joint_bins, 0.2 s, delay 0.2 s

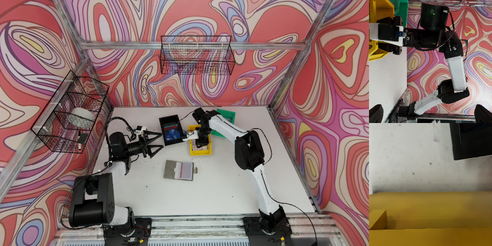R joints 31 139 121 -65 -10 -63, 418 -23 32, 4 22 -98, 100 5 5, 45. L joints 5 82 31 43 76 -83, 314 170 211, 34 -94 -4, 3 -3 100, 91. Camera -130 61 878, 64 -1 -77, -1 -100 0

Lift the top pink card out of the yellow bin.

127 135 141 122 128 127 101 128 128 128 128 128 128 255
